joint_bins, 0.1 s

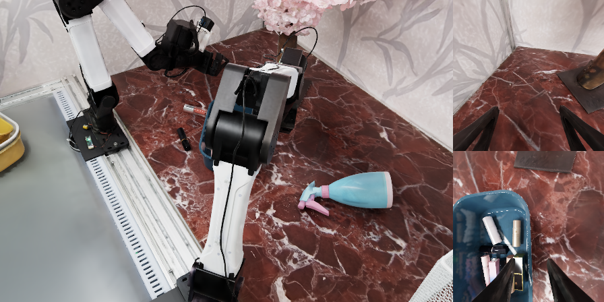R joints 39 113 85 -37 -13 -7, 343 13 81, 18 43 -89, 76 -64 -16, 51. L joints 0 87 23 40 -18 -7, 379 353 90, 86 30 -40, 32 -95 -2, 93. Camera -127 -553 738, 36 59 -72, 85 -52 0

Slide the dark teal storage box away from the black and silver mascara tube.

128 129 128 130 128 128 144 128 128 128 128 128 128 255
